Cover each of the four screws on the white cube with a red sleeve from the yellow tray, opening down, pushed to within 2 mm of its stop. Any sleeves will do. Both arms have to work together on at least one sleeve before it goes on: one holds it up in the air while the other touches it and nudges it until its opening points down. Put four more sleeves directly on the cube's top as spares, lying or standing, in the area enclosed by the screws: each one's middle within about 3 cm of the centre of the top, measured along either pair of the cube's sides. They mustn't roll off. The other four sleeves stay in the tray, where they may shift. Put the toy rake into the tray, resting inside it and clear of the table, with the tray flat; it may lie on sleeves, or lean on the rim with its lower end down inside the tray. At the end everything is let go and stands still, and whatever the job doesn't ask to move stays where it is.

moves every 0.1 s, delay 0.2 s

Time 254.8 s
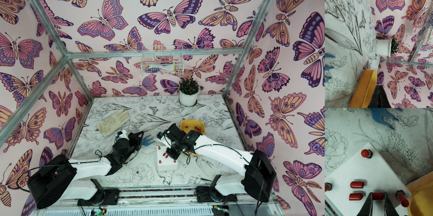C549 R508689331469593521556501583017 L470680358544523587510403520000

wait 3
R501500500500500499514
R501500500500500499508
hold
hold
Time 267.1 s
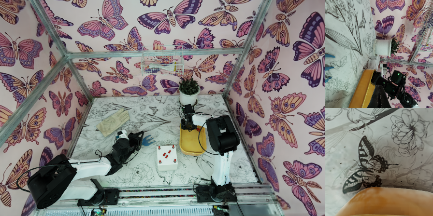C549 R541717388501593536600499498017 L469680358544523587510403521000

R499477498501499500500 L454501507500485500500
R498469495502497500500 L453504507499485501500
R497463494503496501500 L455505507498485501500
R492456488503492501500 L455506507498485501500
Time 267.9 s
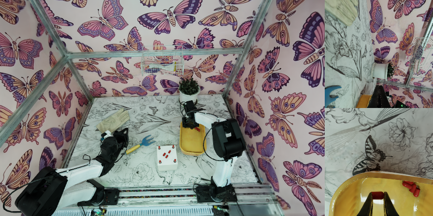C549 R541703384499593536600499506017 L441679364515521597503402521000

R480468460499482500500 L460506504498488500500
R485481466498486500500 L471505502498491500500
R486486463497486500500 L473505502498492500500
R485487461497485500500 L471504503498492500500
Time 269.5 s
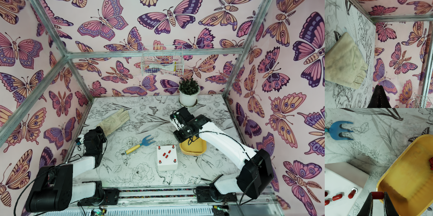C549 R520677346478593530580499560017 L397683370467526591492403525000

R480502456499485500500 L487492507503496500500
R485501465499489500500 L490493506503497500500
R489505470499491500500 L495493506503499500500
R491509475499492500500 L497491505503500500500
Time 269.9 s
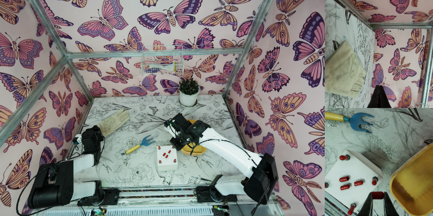C549 R514676335474593526570499572017 L393683371464526590491403524000

R491512474499492501500 L498491505503500500500
R491509478500493502500 L499491505503500500500
R491506483501495503500 L500492505
R491503487502496503500 L500494504
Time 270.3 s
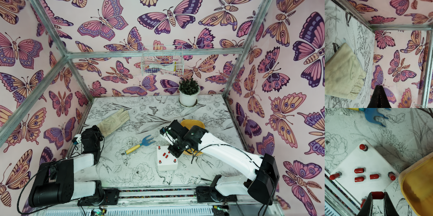C549 R511679328474594522563499578017 L392682371463525590491403523000

R493504490501497503500 L500496502
R495506492501498503500
R495507492501498503500
R495507491501497503500
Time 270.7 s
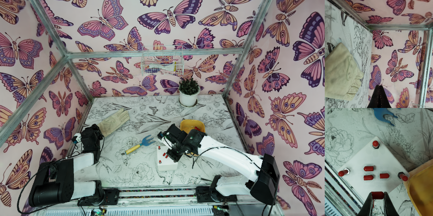C549 R509680325472594521559499581017 L392681372463523590491403522000

R494506492501497503500
R495504494501498503500
R496502495501499503500
R497501496501499503500
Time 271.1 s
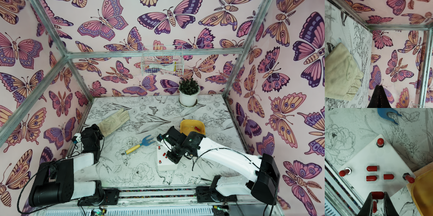C549 R509683323472594520557499582017 L392681372463523590491403522000

R498501496
R499501496
R499501496
R499500496
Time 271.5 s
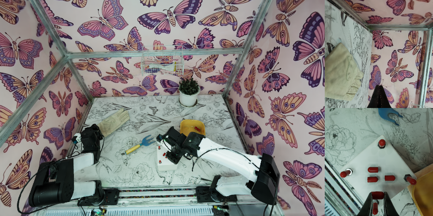C549 R508683323471593521557499582017 L392681372463523590491403521000

R498500498
R498500499
hold
hold
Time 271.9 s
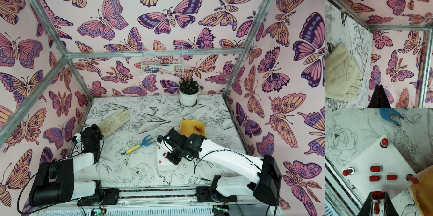C549 R508683323469593521556500583017 L392681372463523590491403521000

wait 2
R500506499
R500509499
R500511499
R499509501
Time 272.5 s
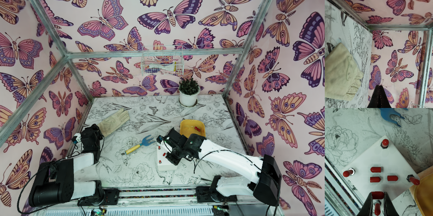C549 R508684322469593521556500583017 L392681372463523590491403521000

R498507502
R498506502
R498506502
R499506501
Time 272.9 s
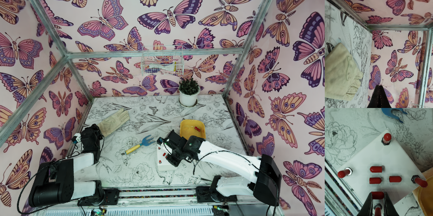C549 R508687322469593521556500583017 L392680372463523590491403521000

R499505501
R499503501
R499501502
hold
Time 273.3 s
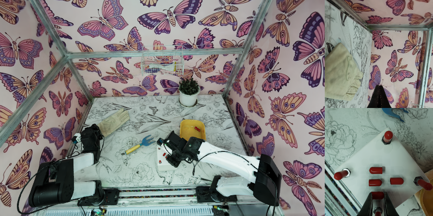C549 R508689322469593521556500583017 L392680372463523590491403521000

hold
hold
hold
R500501501500500499514
R500500501500500499508
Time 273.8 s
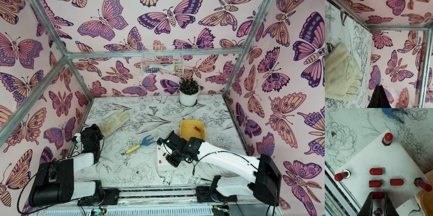C549 R508689322468593521556500583017 L392680372463523590491403521000

R500500501
hold
R500489501
R500480501
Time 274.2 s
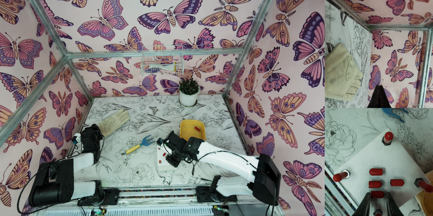C549 R508689322469593521556500583025 L392680372463523590491403521000

R495468503500497499500
R490462505500494499500
R481468509500487496500
R475478511499481494500
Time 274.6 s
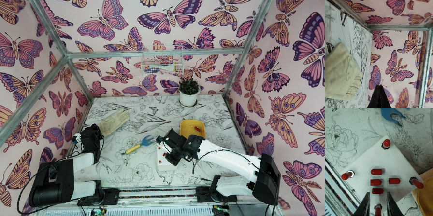C549 R505681324468592521555500583025 L392680372463523590491403521000

R469490513498476493514
R467496514498474493514
R477497509498479495508
R477499510499479497515
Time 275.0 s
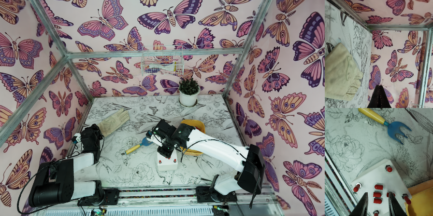C549 R494676329470594515539498592039 L392680372463523590491403521000

R474501511499477497515
R477500510499481498508
R474505511498479498500
R474507511498478498500
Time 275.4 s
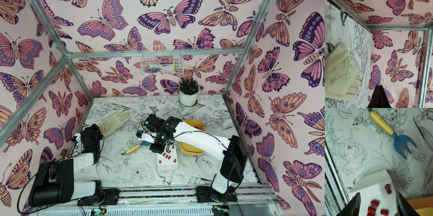C549 R484677333470595509520497598053 L392680372463523590491403521000

R478504510498481499500
R476509510498480499500
R476512510497478499500
R479508509498481500500
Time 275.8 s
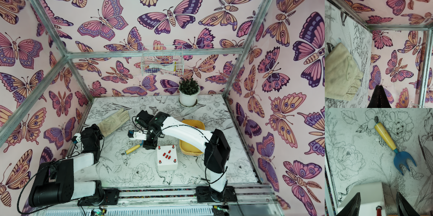C549 R476680337471596503503498600053 L392680372463523590491403521000

R478514509497479500500
R479517508497477499500
R480512508497481500500
R482519507497480500500
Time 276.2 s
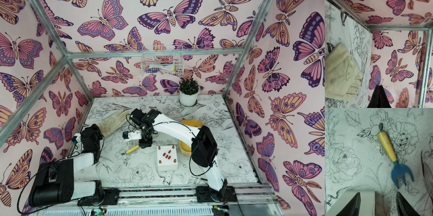C549 R467684342471596497484498599053 L392680372463523590491403521000

R486521504496480500500
R487519504496481501500
R490521503496483501500
R495518501496484500500
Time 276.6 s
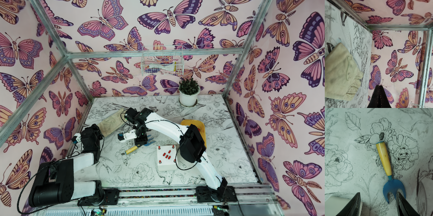C549 R459691345471595491467498594053 L392680372463523590491403521000

R496515500496486501500
R497513499497488501500
R500512498496490500500
R500509498496492500500
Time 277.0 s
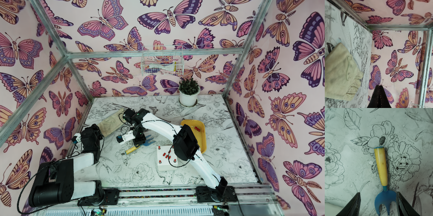C549 R456697347472595487455499589053 L392680372463523590491403521000

R500508498496493500500
R502509497496493500500
R503510497496493500500
R502510498496494500500
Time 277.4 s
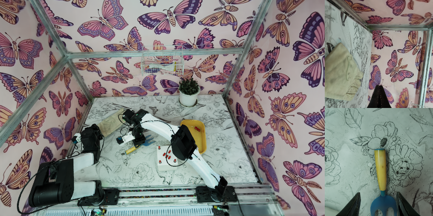C549 R455699347472595485449499586053 L392680372463523590491403521000

R502508498496495500500
R502506498497497500500
R503503497497498500500
R503502498497498500500
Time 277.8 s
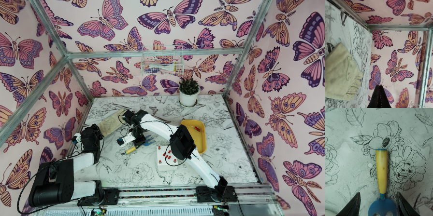C549 R455701347473595484446499584053 L392680372463523590491403521000

R504502497496498500500
R504502497496499500500
R504502497497499499500
R503502497
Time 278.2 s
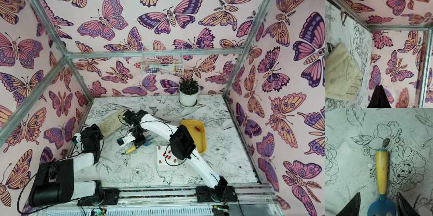C549 R455701347472594483445499584053 L392680372463523590491403521000

R503502497
R501502498
hold
hold
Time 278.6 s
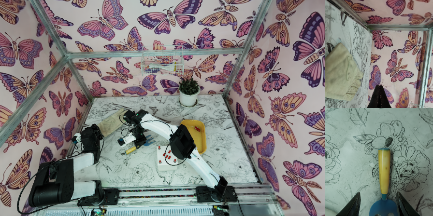C549 R456702346474594480445502583053 L392680372463523590491403521000

R499498501
hold
hold
hold
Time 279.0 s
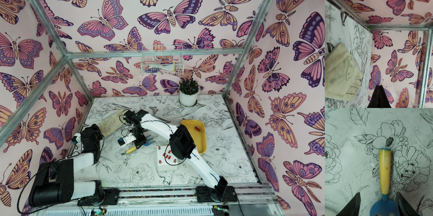C549 R456702346473594480445502583053 L392680372463523590491403521000

R493508503
R487516505
R487526505
R492533501
R496531500
R497528500
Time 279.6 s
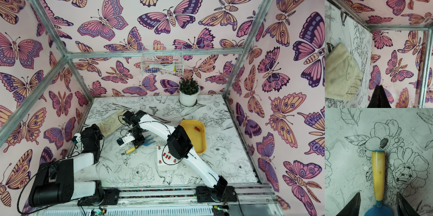C549 R453708348473594480445502583053 L392680372463523590491403521000

R498524500
R498521500
R498515500
R499511500
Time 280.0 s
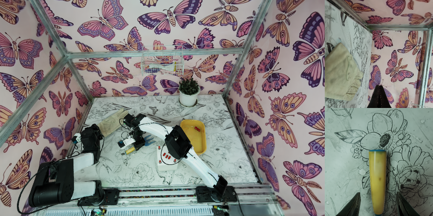C549 R453714348473594480445502583053 L392680372463523590491403521000

R500509498500500500493
R501508497499500499493
R502508497499500499486
R501504498499500499486
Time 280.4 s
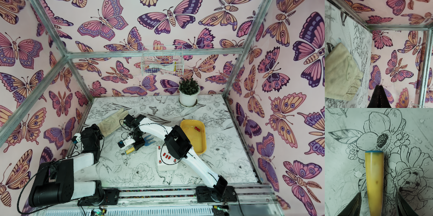C549 R452715349473594481445501583047 L392680372463523590491403521000

R501503498499500500486
R500502499500500500486
R500501499500500500486
R499498500500500500486
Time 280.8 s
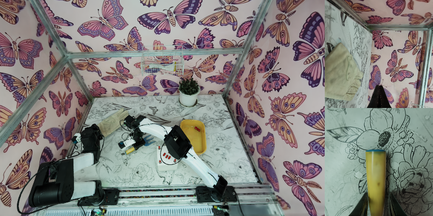C549 R453717348473594480445502583026 L392680372463523590491403521000

R499498500500500500487
R499498500500500500488
R499498500500500500493
R499498500500500500493
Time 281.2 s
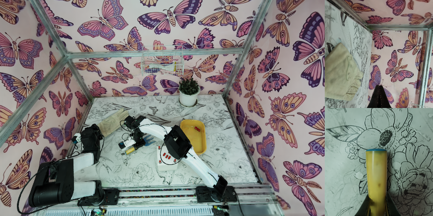C549 R453717348473594480445502583021 L392680372463523590491403521000

R500488500500500500493
R501478499
R503464498
R506454496
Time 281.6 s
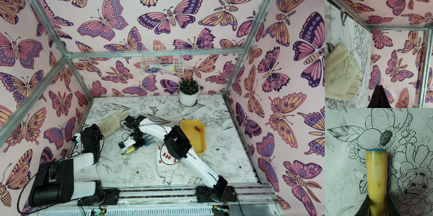C549 R453715348473594480445502583021 L392680372463523590491403521000

R508445494
R509438494
R509442494
R509451494
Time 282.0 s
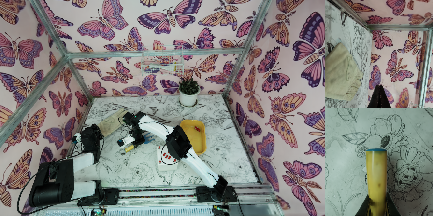C549 R453705348474594480445502583021 L392680372463523590491403521000

R510471492
R509483493
R507492495
R504493497
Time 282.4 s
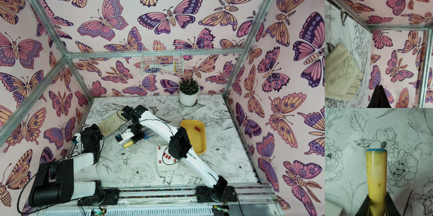C549 R455694348473594481445501583021 L392680372463523590491403521000

R502492497
R502492498
R501492499
R500492499
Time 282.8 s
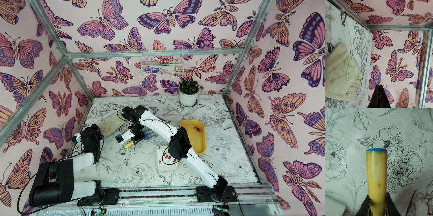C549 R455694347474594480445503583021 L392680372463523590491403521000

R500492500
R500492500
R500492500
R500494500
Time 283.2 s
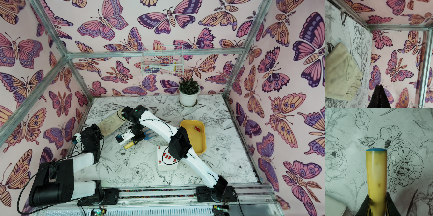C549 R456694347474594480445503583021 L392680372463523590491403521000

hold
R500503500
R500504500
R500504500
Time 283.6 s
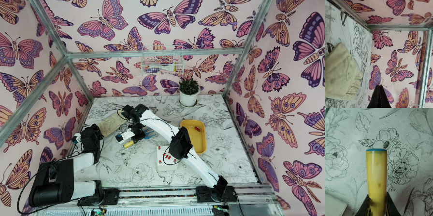C549 R456691347473594481445501583021 L392680372463523590491403521000

R499503500
R499503500
R499502500
R499502500
R499502500
R499502500
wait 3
R512494504500502500490
R525487507500504500490
R530480509501505500490
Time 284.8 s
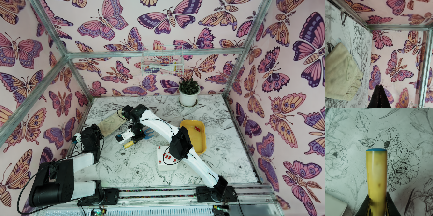C549 R456693347474594480445502583021 L392680372463523590491403521000

R531469516503510503490
R531469520505514503490
R532479516503520500490
R530487516503524498490
